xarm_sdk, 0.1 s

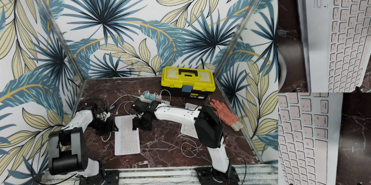R 241 96 63, -4 36 -93, 5 -93 -36, 63. L 233 252 67, 2 -49 -87, 8 -87 49, 63. Camera -91 76 832, 63 1 -78, -2 -100 -3
right.set_servo_cartesian([241.0, 96.2, 62.8, -159.0, 1.1, 3.7])
right.set_gripper_position(581)
left.set_servo_cartesian([232.6, 251.7, 67.1, 150.5, 1.0, 4.4])
left.set_gripper_position(585)

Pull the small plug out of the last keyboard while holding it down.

right.set_servo_cartesian([241.1, 95.6, 64.0, -159.1, 0.4, 3.6])
right.set_gripper_position(590)
left.set_servo_cartesian([233.0, 252.5, 67.8, 150.7, 0.9, 4.4])
left.set_gripper_position(590)
